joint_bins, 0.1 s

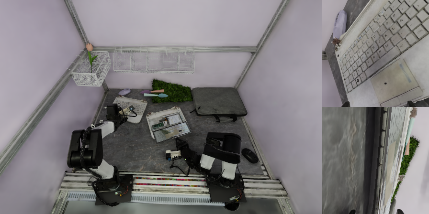R joints 67 108 12 69 41 -75, 230 -64 34, 87 34 -35, 31 17 93, 35. L joints -3 88 42 9 1 60, 419 311 102, 78 0 -62, -53 -52 -67, 50. Camera -139 49 858, 63 -1 -78, -2 -100 0

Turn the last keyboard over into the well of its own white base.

124 131 132 130 126 127 101 128 128 128 128 128 128 140
